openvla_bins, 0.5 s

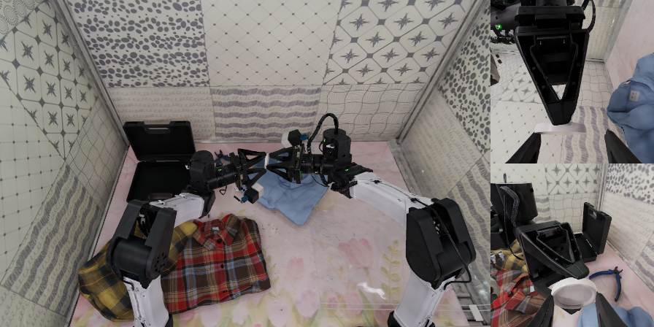R 79 -5 831, -95 -6 31, 25 -74 62, 43. L 49 -1 845, 93 -30 22, 5 69 72, 64. Camera 893, -1 -64 -77

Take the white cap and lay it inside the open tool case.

129 128 129 128 129 128 103 127 128 129 127 127 128 174
